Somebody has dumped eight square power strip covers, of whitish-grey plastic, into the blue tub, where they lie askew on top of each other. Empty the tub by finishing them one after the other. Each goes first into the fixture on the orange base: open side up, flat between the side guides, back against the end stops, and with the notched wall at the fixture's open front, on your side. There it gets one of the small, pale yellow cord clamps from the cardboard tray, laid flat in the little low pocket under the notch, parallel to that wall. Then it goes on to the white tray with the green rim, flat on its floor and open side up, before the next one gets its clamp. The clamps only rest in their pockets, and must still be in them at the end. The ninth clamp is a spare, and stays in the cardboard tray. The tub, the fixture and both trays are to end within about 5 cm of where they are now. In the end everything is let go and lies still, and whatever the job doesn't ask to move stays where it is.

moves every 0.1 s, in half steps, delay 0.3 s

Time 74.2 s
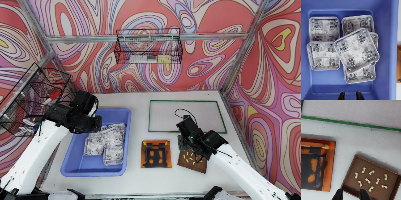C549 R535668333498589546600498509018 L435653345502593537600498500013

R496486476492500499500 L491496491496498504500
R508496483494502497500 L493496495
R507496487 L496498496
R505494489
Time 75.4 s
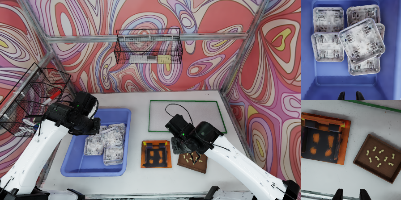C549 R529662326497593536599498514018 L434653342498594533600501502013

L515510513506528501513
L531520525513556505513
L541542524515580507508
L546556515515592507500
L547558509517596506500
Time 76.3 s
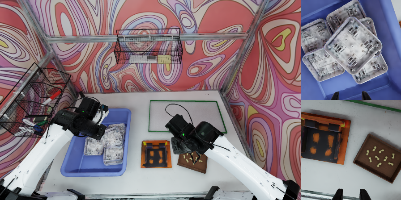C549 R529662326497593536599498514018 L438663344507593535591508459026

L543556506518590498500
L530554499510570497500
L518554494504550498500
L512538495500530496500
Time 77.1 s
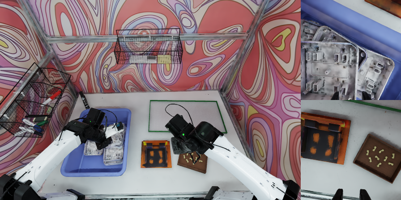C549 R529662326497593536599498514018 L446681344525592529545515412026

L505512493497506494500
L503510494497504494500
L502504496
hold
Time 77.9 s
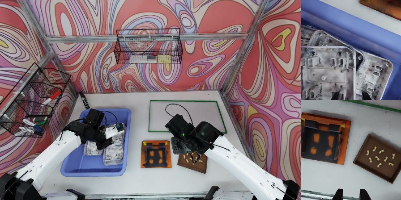C549 R529662326496593536599498514018 L447682343529592528542514411026

R500514504496472500506 L500520500492498503500
R501528508492446499506 L500542500484498506500
R519552512489418491500 L500564500477498508500
R536572514486398481500 L498576500471498511500
R546582515488394477500 L498562498475498509500
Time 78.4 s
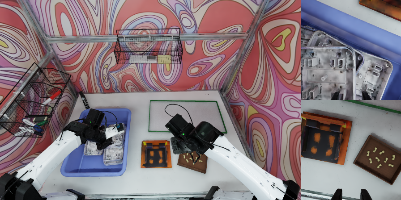C549 R529663327494593536598498522023 L447684344528592526542512410026

R548582517488396477500 L498548498481498508500
R548584521490400477500 L498524498490498505475
R551586523489404475500 L500512500494498503475
R551588525491406473500 L500506500496498502491
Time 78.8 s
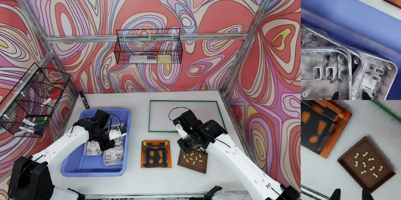C549 R539673331493596526581490558023 L447694343524596513542502409026

R551588527493408473500 L500506500
R551586529497408472500 L500506500
R555586531499408470500 L500506500
R557586526501412470500 L496482496504500500499
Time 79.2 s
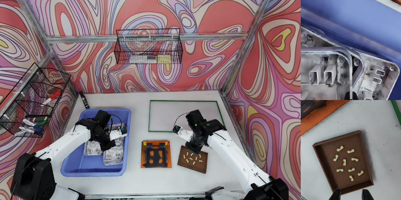C549 R549686335497598519548485586023 L447695343524596512542501409002

R559586522501416470500 L493460495512500497499
R551578503496440478500 L493426487521496494499
R543570486490460485500 L492394483529494489499
R524548481489478493500 L517382474525492489499
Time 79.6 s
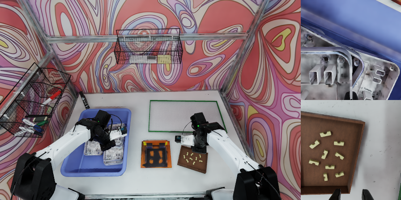C549 R556697339503598519513480597023 L447695343524596512542501409002

R512530483490486497500 L545388469515492490499
R505520485492492501500 L591414463513496487499
R504518481490496501500 L620436454514500484499
R504518479490498501500 L631458440514502482499
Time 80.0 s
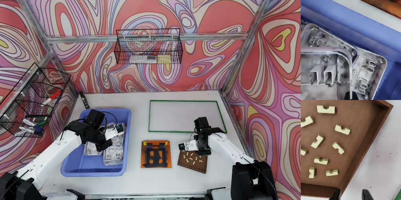C549 R562705340508598520492481598023 L449680340528593524544510411002

R504520476488498501500 L635464444516500480499
R504518478490500501500 L640466450518500476499
R502512482492500501500 L646468451517502474499
R499506488 L644494453515504474499
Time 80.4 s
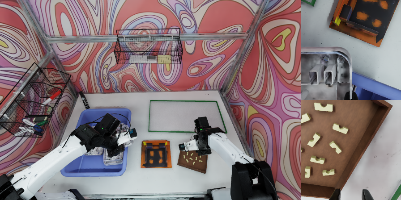C549 R563705340508598520490481598023 L470675328536591523536509407002

R499502492 L640514458513508473499
R499502494 L605550463508512483499
R498502496 L569584463504516496499
L538588462497520510499
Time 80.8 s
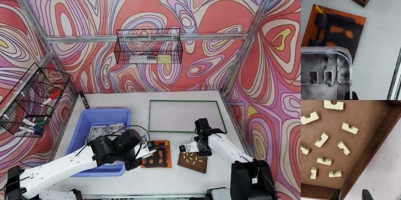C549 R563707338508598518490483598023 L492677315545587521527509404002

L526576457492526519499
L531546467493526515499
L535526472497524510499
L533498485500516502499
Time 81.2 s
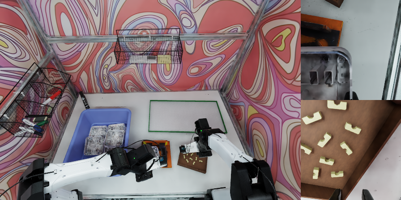C549 R563707338508598517490484598023 L498694307539591512518506402002

L527482493504512496499
L518478500505508493499
L514480501505506493499
L514482501505504493499
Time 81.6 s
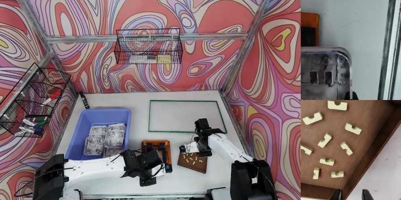C549 R563707338508598517490484598023 L501699304534594506509503400002

L514482501503504494499
L514482501503504494499
L512484503504502496499
L506490501
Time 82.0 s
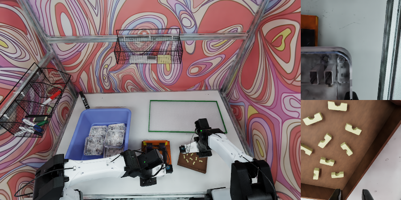C549 R563707338508598517490484598023 L501699304534594506508503400002

L502494500
hold
hold
hold
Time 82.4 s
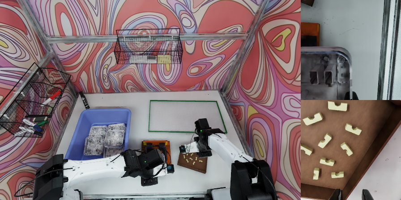C549 R563707338508598517490484598023 L503697304536593506507504400002

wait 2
R501512494494502501500 L503510488500506504499
R503526490486502499500 L507522473499512508499
R502536484482502498500 L507540469495514515499
R502538482480502498500 L505558473494512521499
R502532484482502498500 L494566503494504521499
R503530486484502500500 L486560524494500519499
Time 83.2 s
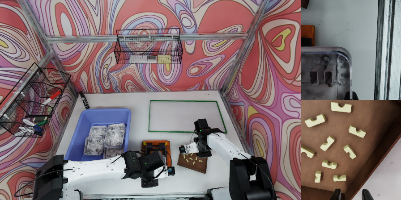C549 R563710336508599510490490599023 L504698300535594504502504400002

R503518490490502499500 L488542539497500512499
R502506496 L491528549499502508499
L494522557499502506499
L495524571
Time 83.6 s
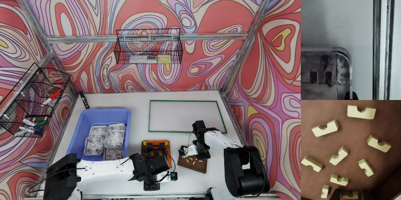C549 R563716334509600501490500599023 L504706301527596502500502400002

L499530589
L501536606506492501499
L497538611508488503499
L493536611511484505499
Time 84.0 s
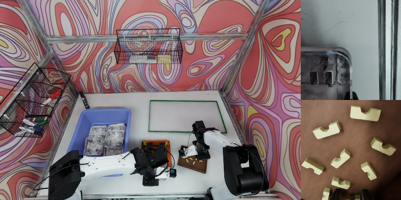C549 R563716334509600501490500599023 L503705304526596495493497400002

L488536604513484507499
L488540604515482507499
L486540596517482508499
L485542592519482508499
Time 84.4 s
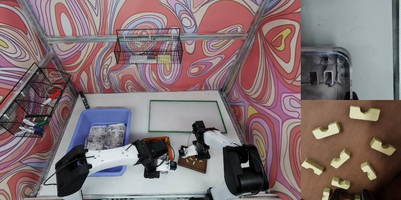C549 R563716334509600501491500600023 L505705310528595491493492401002

L485544588521482508518
L485544588523482508518
L485542586523482508513
L485536574521484510500
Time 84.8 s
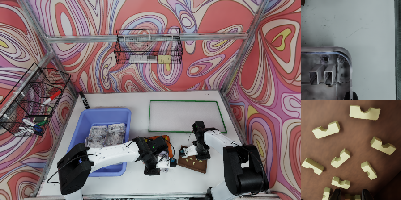C549 R564716334509600500491500600023 L505705312529595489493491401006

L483536574521484510500
L485536574521484510500
L490534563521488508500
L495532553521490508500
L498506555524488502500
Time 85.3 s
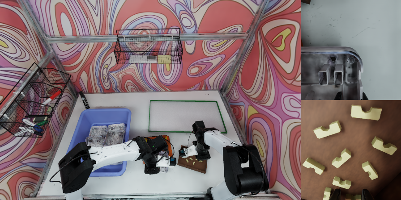C549 R564716333509600500491501600023 L505706313529595490494491401020

L500482556528486497500
L486450562527474493493
L475420567529464489493
L427408572524436496495
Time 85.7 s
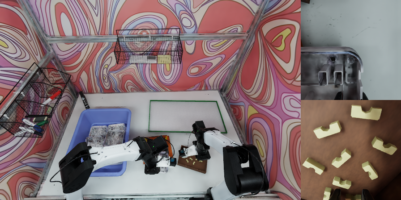C549 R564716333509600500491501600023 L505706313528596491493492400020

L383414576517412504500
L345434572505398512500
L330454552495396515500
L328470530486400516500
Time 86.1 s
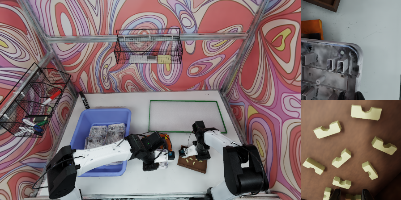C549 R564716333509600500491501600023 L500690321536593509514504401013

L329472521484402516500
L331470521483402514500
L335466519483404512500
L341458520485404508500
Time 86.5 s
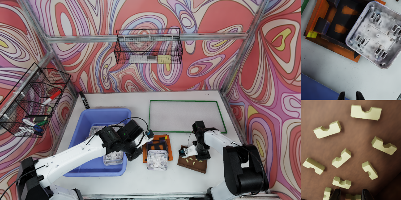C549 R564716333509600500491501600023 L477677330527593526560505420013

L347450522488406505500
L354446523490408503500
L358448523490412501500
L388458524494430501500
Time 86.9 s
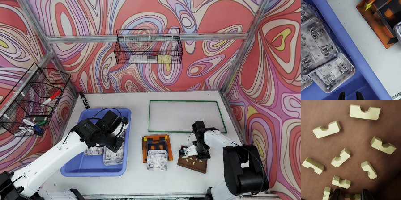C549 R564716334509600500491501600023 L453668336513594532590502457013

L414470525496448500500
L451494511492470503500
L472510505490484503500
L486522497488490505500
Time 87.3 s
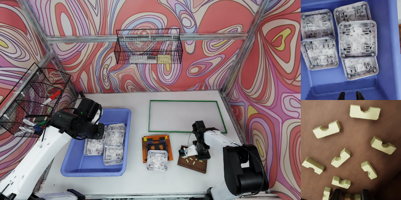C549 R564716334509600500491501600023 L435657342503593537600500494013

L490522499490492505500
L490520499490492503500
L490520499490494505500
L490518499492494503500
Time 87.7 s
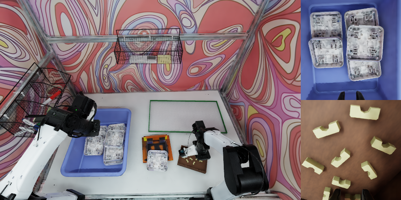C549 R564716334509600500491501600023 L433656343501593537600499498013

L492512499494496503500
L494508499
L498508498
L498506498
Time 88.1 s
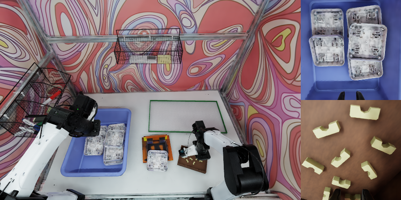C549 R564716334509600500491501600023 L432657343500594535600500501013

L498506498
hold
hold
hold
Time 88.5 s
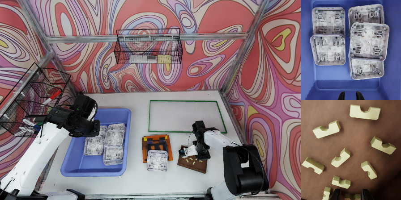C549 R564716334509600500491501600023 L432658343499594533600501501013

hold
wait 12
L522504500504516502513
L544508500508530501513
L581522486510554503508
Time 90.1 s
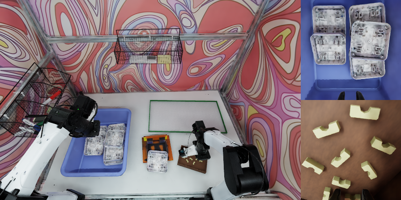C549 R564716334509600500491501600023 L432659343499594533600501501013

L610528475512570503500
L627534465512580503500
L631536464512582503500
L635536464514584501500
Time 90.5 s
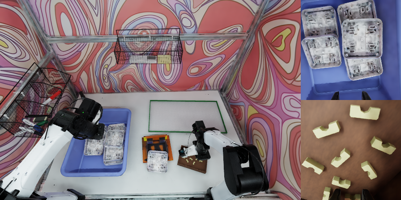C549 R564716334509600500491501600023 L441663340504594534598503480026

L637536462514586499500
L639540460512586499500
L640544458510586499500
L642548455510588499500
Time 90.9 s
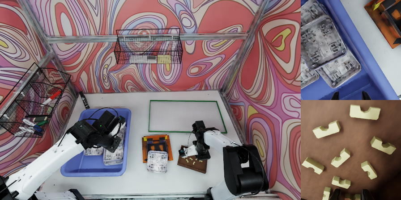C549 R564716334509600500491501600023 L460670332516593534580508440026

L642548451512590497500
L642548451512590495500
L644548449511588493500
L636558450509582493500
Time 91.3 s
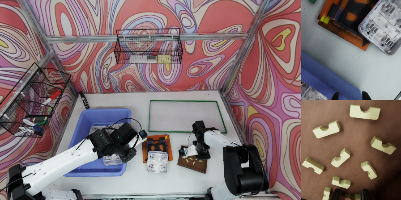C549 R564716334509600500491501600023 L480679325527592528547513412026

L630566451507578491500
L594560460503556494500
L565554465498538498500
L538530476498522498500
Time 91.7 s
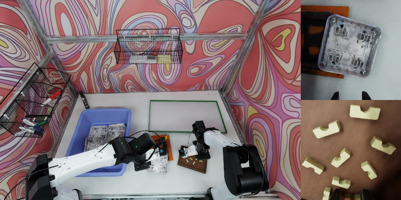C549 R564716334509600500491501600023 L499690318535592518508516402026

L524514481498514498500
L518504484498508496500
L516504484496506496500
L514504482496506496500
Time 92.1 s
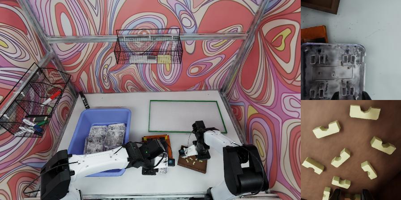C549 R564716334509600500491501600023 L505696315536592514494517402026

L512504483496506498500
L511506485496506498500
L507506491
L504502498
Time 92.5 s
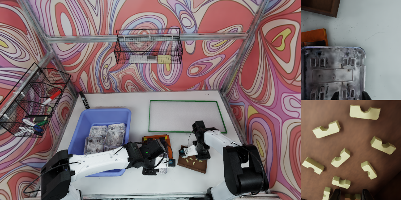C549 R564716334509600500491501600023 L506696315538592513493517402026

hold
hold
hold
hold
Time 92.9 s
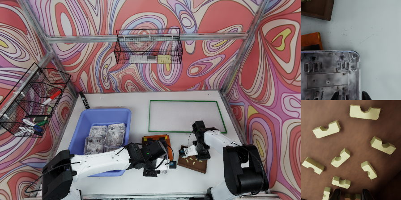C549 R564716334509600500491501600023 L507697313538592511491515402026

L500514496514496503500
L499530490531494505500
L496544484543492508500
L493544493549488507500
L499518514540484500500
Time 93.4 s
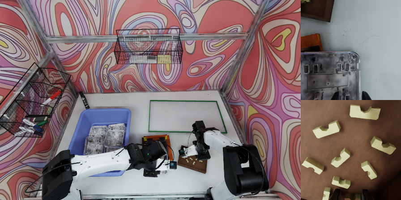C549 R564716334509600500491501600023 L507698312538592513490518402026

L503500528528484497500
L503492532516484496500
L498494524510488497500
L496496521508490499500
